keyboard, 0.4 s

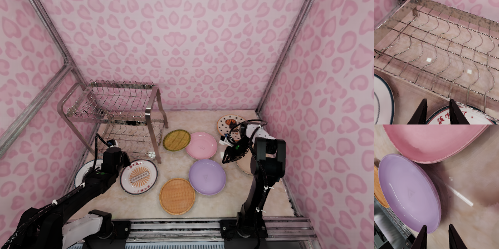R 201 820 427, -52 82 -22, 74 56 37, 25. L -347 780 441, -14 60 79, 96 -13 27, 30. Camera 890, -1 77 64, 100 1 0

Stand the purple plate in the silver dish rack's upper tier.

R> a12 w18 i1 q12 j2 L> x1
